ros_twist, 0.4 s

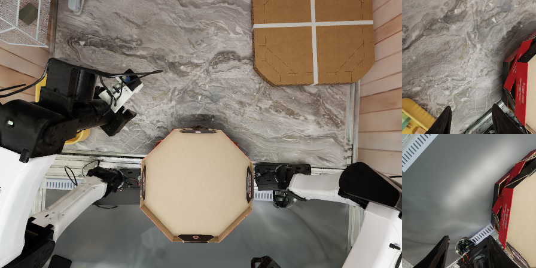R -209 -161 209, -15 17 -97, 73 69 1, 49. L 223 187 209, 22 -25 -94, -74 -67 0, 48. Camera 139 -13 739, 2 0 -100, -3 -100 0

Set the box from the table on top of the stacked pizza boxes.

finished: true
